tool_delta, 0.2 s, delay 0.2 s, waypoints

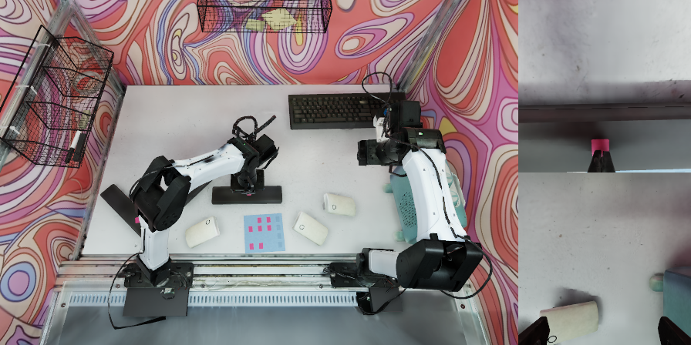R 320 736 435, 0 92 40, 100 0 0, 80. L -41 897 401, 2 100 1, 100 -2 0, 0. Camera 945, -1 89 46, 100 1 0

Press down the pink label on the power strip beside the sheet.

R502500502500501499499 L499499505501499500500
